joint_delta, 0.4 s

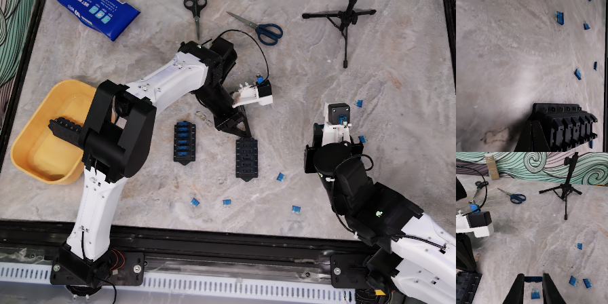R joints 44 54 27 -8 34 21, 271 -172 151, 88 6 -47, 8 -100 1, 17. L joints -31 138 104 -63 45 43, 311 -22 18, -42 -56 -71, -81 -13 58, 0. Camera -2 -5 845, 31 3 -95, 1 -100 -3

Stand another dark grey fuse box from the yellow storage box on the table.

R631637559506642626485 L500511490506457501501
